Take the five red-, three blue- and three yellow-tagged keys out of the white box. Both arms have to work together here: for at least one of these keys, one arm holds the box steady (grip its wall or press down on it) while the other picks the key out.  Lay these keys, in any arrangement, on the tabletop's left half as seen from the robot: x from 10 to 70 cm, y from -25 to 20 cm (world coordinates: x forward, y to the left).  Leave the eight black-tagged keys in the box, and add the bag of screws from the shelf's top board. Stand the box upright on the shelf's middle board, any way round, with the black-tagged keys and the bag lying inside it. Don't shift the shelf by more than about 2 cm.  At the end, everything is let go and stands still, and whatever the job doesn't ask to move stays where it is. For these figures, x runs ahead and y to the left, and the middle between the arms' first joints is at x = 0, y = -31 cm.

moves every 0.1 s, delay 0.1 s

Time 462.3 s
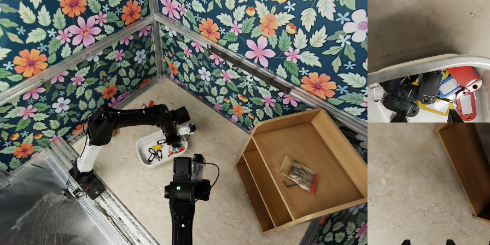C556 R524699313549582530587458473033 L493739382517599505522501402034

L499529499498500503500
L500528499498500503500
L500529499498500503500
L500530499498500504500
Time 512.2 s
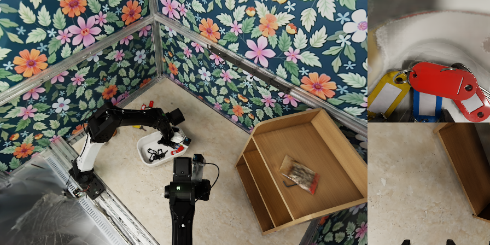C556 R524699313549582530587458473033 L492750381526596490456502410022

L488496500500500504490
L485496501500500504490
L484496501500500504490
L482496500500500504490
L479496500500500504490
L478496500500500504490
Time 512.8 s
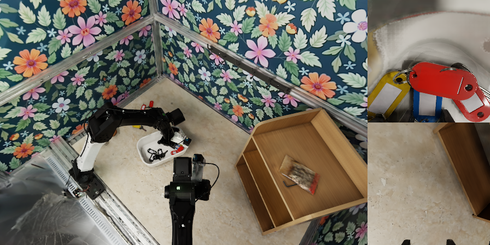C556 R524699313549582530587458473033 L492750381526596490456502410022

L478497500499500504490
L479497500499500505490
L480497500499499505490
L480497500499499505490
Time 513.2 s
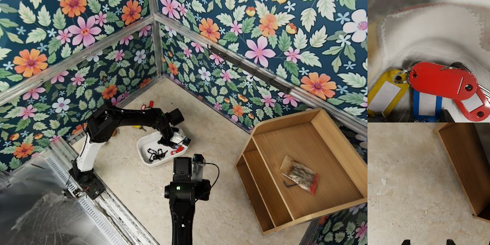C556 R524699313549582530587458473033 L491750381527596490456503410022

L480497500499499505490
L482497500499500505490
L484496500499500505490
L485497500499500505490
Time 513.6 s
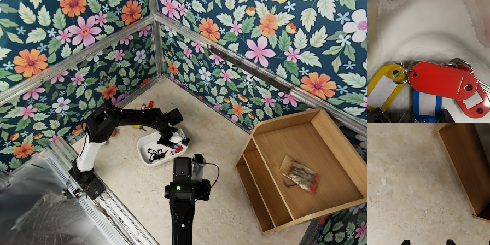C556 R524699313549582530587458473033 L490750381526596490456502410022

L487497500500500504490
L489496499500500503490
L492496499
L494496499
